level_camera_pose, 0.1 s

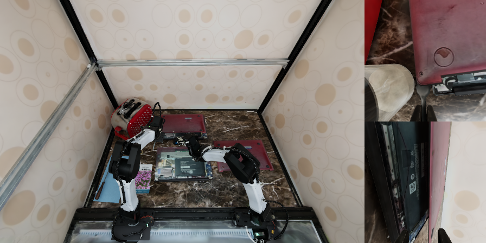R 69 842 560, 1 47 88, 0 -88 47, 32. L -170 850 560, -11 88 47, 97 20 -15, 6. Camera 907, 0 77 63, 100 0 0
R517710390501547588500412547032 L457713390489588547597520485006

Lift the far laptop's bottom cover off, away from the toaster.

R517710390501547588500412547034 L457713390489588547597520485000
